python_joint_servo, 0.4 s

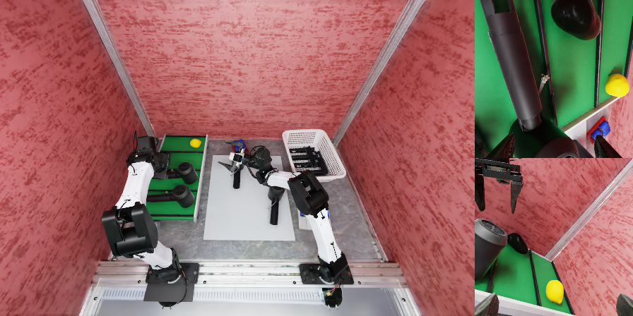R joints 32 134 88 58 -42 -32, 459 116 214, 25 96 15, 70 -29 65, 90. L joints 14 91 78 -44 7 -73, 400 378 182, 55 1 -83, 83 -11 55, 61. Camera -119 57 893, 63 0 -78, 0 -100 1
right.servo_j([0.555, 2.340, 1.543, 1.009, -0.740, -0.561])
right.gripper.move(0.090)
left.servo_j([0.239, 1.586, 1.354, -0.762, 0.126, -1.272])
left.gripper.move(0.061)

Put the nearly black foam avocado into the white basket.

right.servo_j([0.450, 2.641, 1.956, 1.170, -1.018, -0.859])
right.gripper.move(0.091)
left.servo_j([0.302, 1.852, 1.681, -0.991, 0.185, -0.507])
